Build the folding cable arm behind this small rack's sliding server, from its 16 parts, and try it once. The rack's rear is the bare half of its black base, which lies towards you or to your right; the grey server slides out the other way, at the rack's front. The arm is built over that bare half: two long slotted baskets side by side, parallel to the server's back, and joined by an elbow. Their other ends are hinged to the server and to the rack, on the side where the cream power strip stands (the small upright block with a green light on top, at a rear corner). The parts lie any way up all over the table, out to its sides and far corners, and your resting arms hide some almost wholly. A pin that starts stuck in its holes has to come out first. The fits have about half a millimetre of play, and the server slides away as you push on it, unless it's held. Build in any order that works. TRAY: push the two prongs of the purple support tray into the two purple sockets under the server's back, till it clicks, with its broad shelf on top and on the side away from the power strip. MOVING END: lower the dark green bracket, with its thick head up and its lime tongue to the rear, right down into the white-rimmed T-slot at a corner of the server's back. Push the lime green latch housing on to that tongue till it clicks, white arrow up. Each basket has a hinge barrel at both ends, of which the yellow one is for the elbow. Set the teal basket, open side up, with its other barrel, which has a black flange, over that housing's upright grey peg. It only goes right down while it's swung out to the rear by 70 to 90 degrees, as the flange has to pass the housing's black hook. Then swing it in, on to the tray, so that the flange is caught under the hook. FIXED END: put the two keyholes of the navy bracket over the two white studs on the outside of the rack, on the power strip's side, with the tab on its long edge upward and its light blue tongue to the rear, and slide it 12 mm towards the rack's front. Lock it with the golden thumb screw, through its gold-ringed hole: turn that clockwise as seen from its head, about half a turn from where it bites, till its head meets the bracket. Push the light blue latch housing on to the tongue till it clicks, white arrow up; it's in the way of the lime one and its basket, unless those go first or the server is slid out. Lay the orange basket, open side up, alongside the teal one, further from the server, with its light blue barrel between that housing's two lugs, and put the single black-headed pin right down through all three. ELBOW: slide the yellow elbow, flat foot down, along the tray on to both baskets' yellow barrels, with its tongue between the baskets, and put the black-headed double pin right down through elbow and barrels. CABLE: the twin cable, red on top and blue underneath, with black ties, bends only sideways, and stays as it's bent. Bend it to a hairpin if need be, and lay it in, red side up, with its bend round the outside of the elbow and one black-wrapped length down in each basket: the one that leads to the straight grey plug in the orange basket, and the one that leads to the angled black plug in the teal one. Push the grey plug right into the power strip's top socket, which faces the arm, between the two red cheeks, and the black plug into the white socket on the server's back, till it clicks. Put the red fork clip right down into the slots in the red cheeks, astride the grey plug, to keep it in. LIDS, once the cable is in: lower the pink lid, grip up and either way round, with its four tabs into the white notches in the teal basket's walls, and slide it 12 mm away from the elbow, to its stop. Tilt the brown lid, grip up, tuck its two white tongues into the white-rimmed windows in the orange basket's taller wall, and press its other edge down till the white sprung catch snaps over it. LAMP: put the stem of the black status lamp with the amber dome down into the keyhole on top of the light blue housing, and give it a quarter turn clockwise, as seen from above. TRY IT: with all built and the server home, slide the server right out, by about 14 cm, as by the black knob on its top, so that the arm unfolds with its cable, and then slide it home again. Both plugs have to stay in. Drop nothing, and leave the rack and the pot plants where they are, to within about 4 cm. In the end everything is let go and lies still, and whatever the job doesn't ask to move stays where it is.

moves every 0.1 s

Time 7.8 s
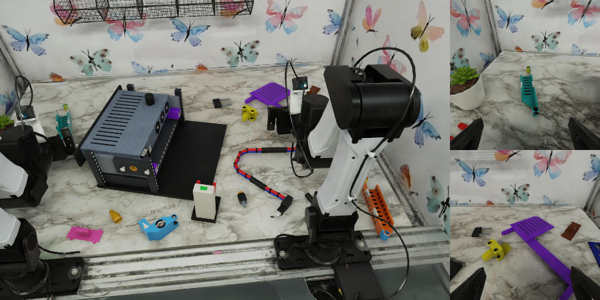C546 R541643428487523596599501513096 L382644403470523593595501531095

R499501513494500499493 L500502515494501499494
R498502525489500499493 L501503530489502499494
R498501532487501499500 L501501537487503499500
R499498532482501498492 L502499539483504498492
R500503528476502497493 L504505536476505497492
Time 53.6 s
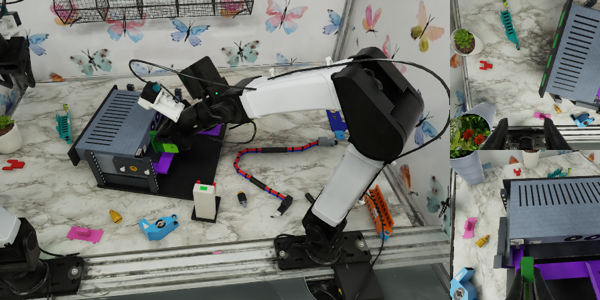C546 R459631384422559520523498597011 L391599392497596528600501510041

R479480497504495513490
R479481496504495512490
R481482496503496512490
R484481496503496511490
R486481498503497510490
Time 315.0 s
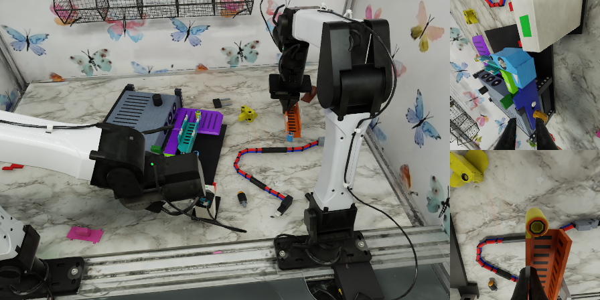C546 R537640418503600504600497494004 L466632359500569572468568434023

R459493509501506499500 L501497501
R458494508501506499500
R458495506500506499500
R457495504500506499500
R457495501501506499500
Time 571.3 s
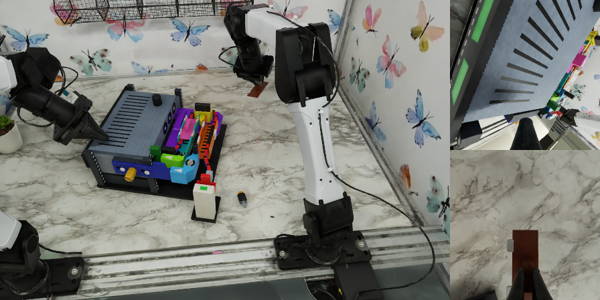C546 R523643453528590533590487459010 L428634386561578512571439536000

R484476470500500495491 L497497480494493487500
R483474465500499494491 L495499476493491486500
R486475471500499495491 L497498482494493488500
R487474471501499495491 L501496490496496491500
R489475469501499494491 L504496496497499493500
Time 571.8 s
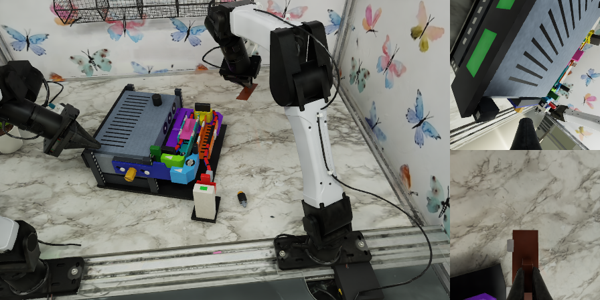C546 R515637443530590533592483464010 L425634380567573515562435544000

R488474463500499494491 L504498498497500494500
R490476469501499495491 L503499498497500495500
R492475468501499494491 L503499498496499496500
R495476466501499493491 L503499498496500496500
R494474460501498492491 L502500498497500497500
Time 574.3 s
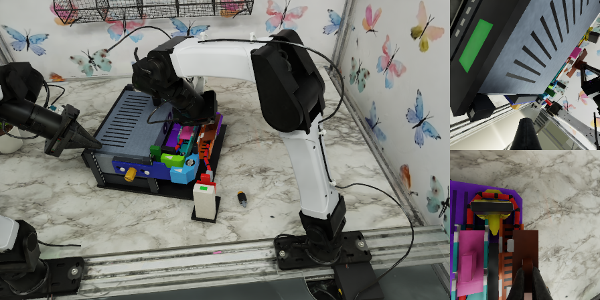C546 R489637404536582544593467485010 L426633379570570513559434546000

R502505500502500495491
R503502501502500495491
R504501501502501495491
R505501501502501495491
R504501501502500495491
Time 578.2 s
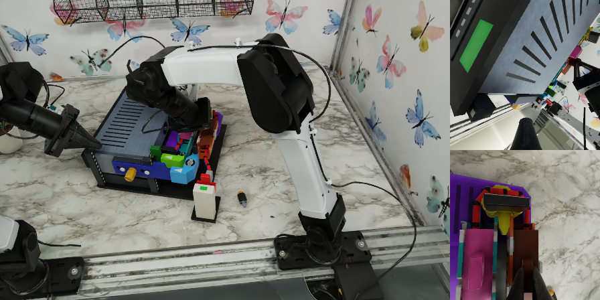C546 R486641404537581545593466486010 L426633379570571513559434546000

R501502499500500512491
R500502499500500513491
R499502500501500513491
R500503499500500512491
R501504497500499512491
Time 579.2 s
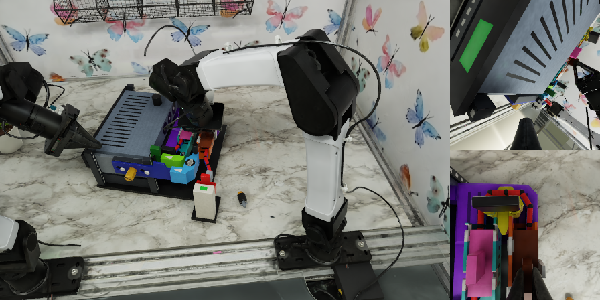C546 R488642404512586549598495483010 L426633379570571513559434546000

R501509493496498504491
R501509494496498502491
R502509494496499501491
R502509494496499501491
R502508494496499501491
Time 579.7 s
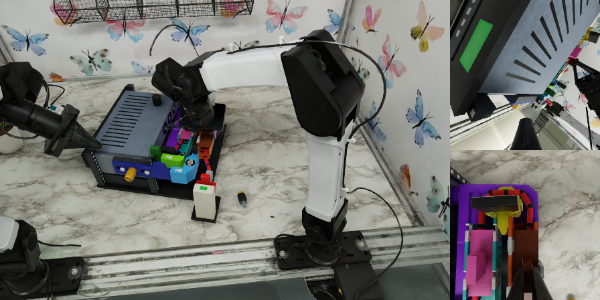C546 R488643404511587549599497483010 L426633379570571513559434546000

R502508494496499501491
R501508494496498500491
R501508494496498499491
R501508494496499499491
R501508494496499499491
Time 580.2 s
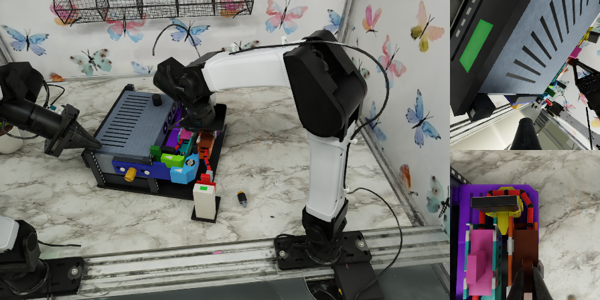C546 R488643404509587549599499484010 L426633379570571513559434546000

R501508494496499499491
R502508494496499499491
R501504497498499499491
R500500500500500500491
R500500500500500500514
R500500500500500500509
R500500500500500500506
R503495505503501498500
R504492508505502497500
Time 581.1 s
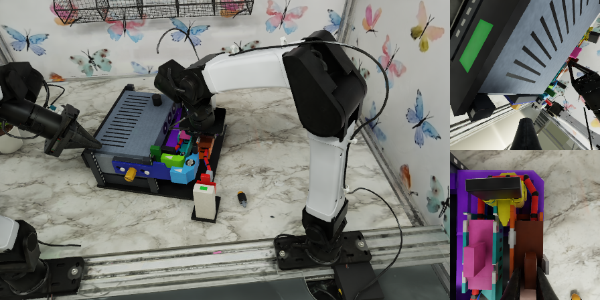C546 R487645402506589544599501485018 L426633379570571513559434546000

R504492508505502497500
R504492508505502497500
R503492507505501498500
R502493506504501499500
R501495503
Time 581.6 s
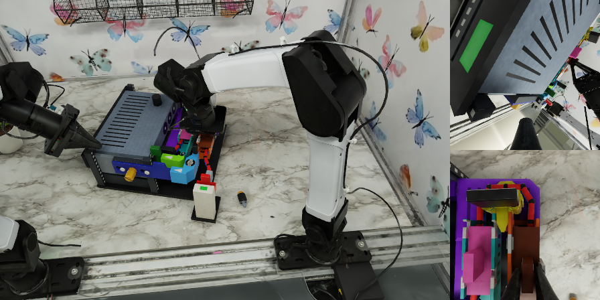C546 R488644403509588548599499484018 L426633379570571513559434546000

R500496502
R500497501
hold
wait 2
R500489494
R500479489
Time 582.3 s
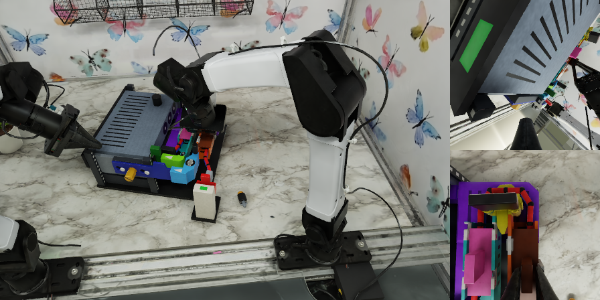C546 R488643404510587548599498484018 L426633379570571513559434546000

R499469485
R499463482501500501500
R509474473501500500505
R520488465500499499505
R528500458499498498500
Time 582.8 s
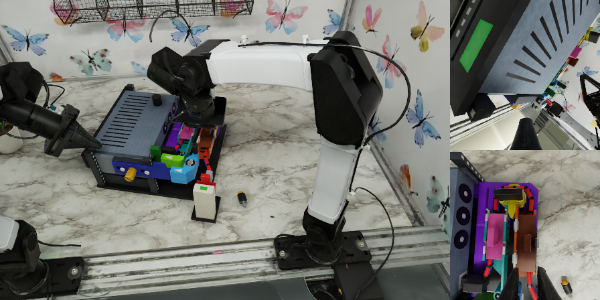C546 R488632395506586550599501488022 L426633379570571513559434546000

R531509458498497497506
R529514460499496498506
R524514467500496499500
R521518468500494500500
R517520469501493501500
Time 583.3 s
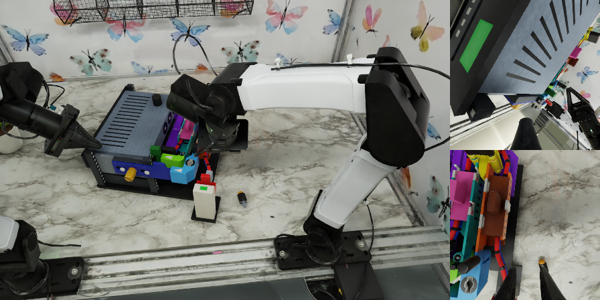C546 R499637380504587549600497496028 L426633379570571513559434546000

R516524467501491501500
R515527468501490501508
R514529472501490501508
R513529476501490501500
R508520484501493501500
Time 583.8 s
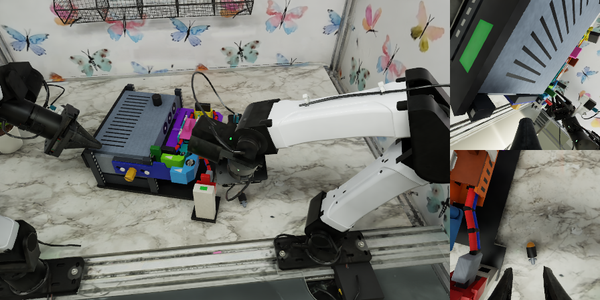C546 R506647367498587550599496511036 L426633379570571513559434546000

R506517488501494502500
R505516490501494502500
R508519489500494500500
R507517490500494500500
R505514492500495500500
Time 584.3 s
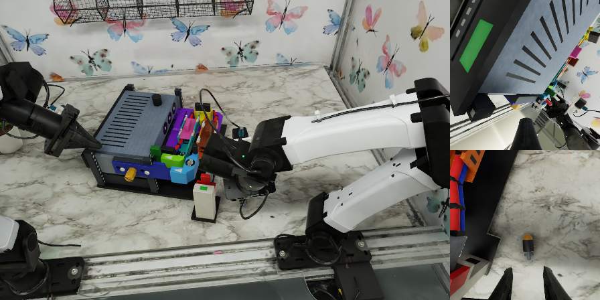C546 R509652364493586550598497518036 L426633379570571513559434546000

R504512493500496500500
R504512493500496500500
R504512493500497500500
R505512493500497500500
R505511494500497500500
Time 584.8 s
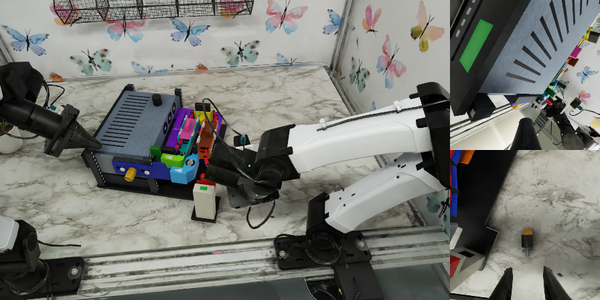C546 R510655361491586550598498522036 L426633379570571513559434546000

R504508496
R503507497
R502505498
R502506498
R503506498
R503506498
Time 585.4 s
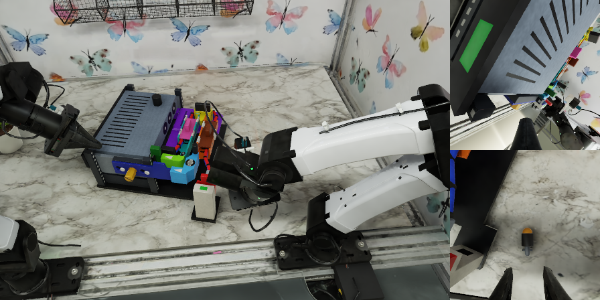C546 R511656361490586550597498523036 L426633379570571513559434546000

R503504499
R501502499
hold
hold
hold
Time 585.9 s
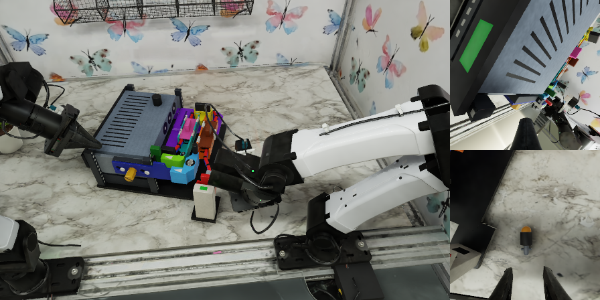C546 R511657361490586550597498523036 L426633379570571513559434546000

hold
R498510505
R496518510
R496517510
R493516510
R490513509499498503500
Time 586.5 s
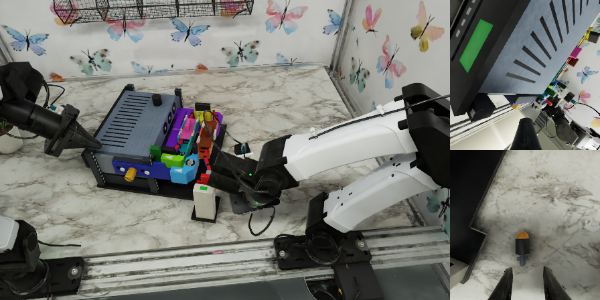C546 R512662363492586550597495523036 L426633379570571513559434546000

R490511508499499503500
R491511506499499503500
R491510504498498503500
R493510504498499502500
R494508503498499502500
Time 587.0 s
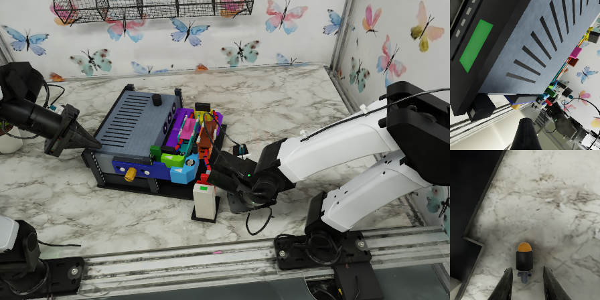C546 R510666366491586551597496523036 L426633379570571513559434546000

R494508502
R495509502
R495510503
R495507502
R495504501
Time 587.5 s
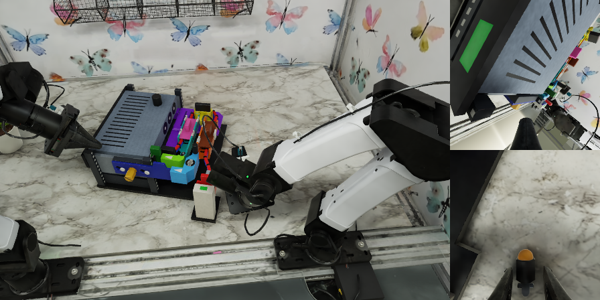C546 R510669368491585551597496523036 L426633379570571513559434546000

R496502499498499502500
R497502499
R498503498
R498503498
R499502498
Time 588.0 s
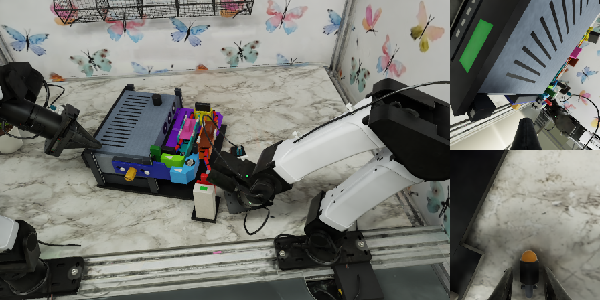C546 R509669368490586551597498524036 L426633379570571513559434546000

R500502499
hold
hold
hold
hold
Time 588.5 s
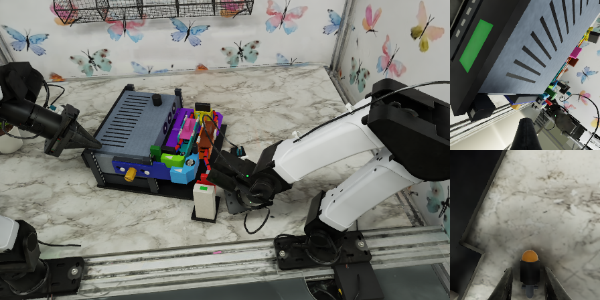C546 R509669367489586549597498524036 L426633379570571513559434546000

R500500500500500500464
R500500500500500500464
R500500500500500500482
R500500500500500500482
R500500500500500500482
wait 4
R500486500 L510486507503507501514
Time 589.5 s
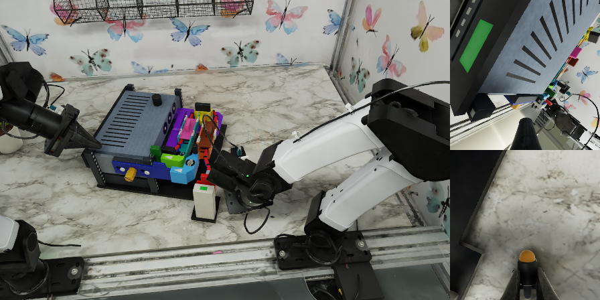C546 R509670367490586549597498524019 L426633379570571513559434546001

R499472500 L521471514506515502509
R494458498499495507490 L531460518508521503514
R488450495499490514490 L535461515507524503506
R491453490499486516490 L535468505504524504513
R494458486499483515490 L535471500503524504509
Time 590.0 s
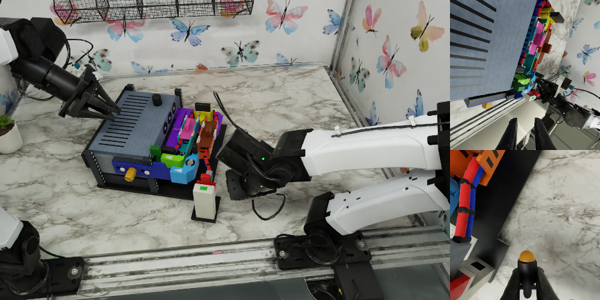C546 R506654367472583549594513531019 L439615388570571504569430518022

R493460485501482514490 L536473495503525504514
R492459486503481514490 L536474492504525504509
R486457488506480515490 L537476488504525504513
R481456492507480516490 L537478484504525504509
R473457497508481516490 L523490487501517504505
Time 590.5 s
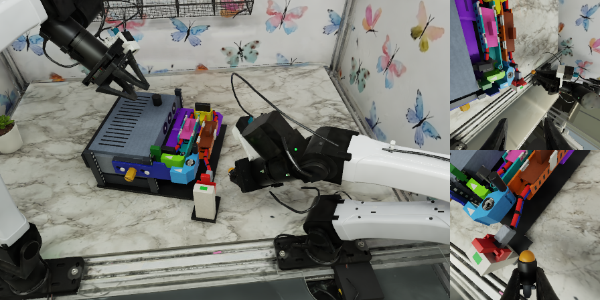C546 R504641363448572545582528550019 L456601387568573490571431487041

R465455502510481517490 L509501490498509503500
R466459503509485516490 L498509494496503504500
R461459508510486516490 L497510499497501503500
R457458512512487516490 L498509501498501502500
R455456516513488517490 L499509502
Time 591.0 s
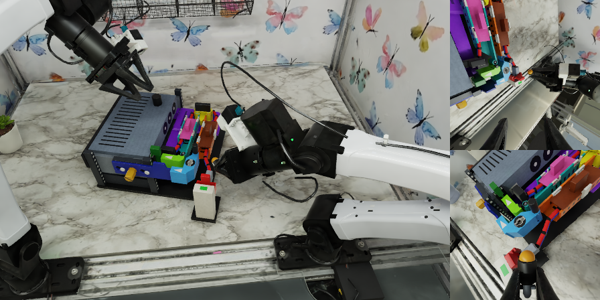C546 R494635365434564541570531564019 L457600384566574486572432483041

R452452519515487519490 L499508502
R452448522517487521490 L499507502
R456448520517488520490 L499505501
R458448519518488520490 L499503500
R462448518519489519490
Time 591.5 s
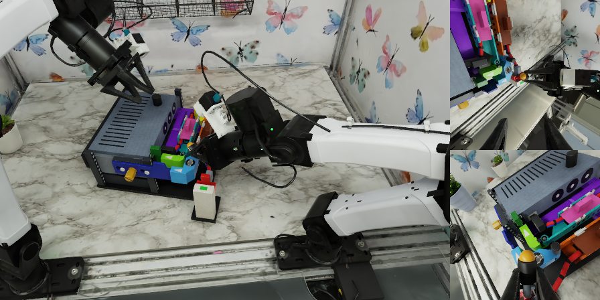C546 R481630373424552538558530575019 L457602385565574484572433484041

R466449517518490518490
R472453513516491516490
R476456511515492515490
R479459510514493514490
R481462509513494513490
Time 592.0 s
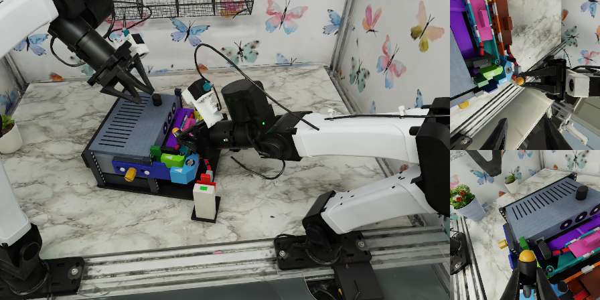C546 R474624377416540538550526583019 L457602385565574484572433484041

R483464508512494512490
R484465507511495511490
R485465507510495511490
R485466507510495511490
R486467507510495510490
